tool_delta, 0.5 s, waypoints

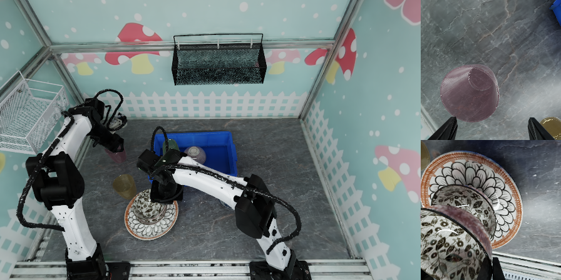R -156 737 326, -22 98 -3, 98 22 1, 3. L -408 745 582, 5 97 25, 87 8 -49, 69. Camera 884, 0 77 64, 100 0 0

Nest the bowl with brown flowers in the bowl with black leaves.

R504487496507504500497 L501499502499502500501
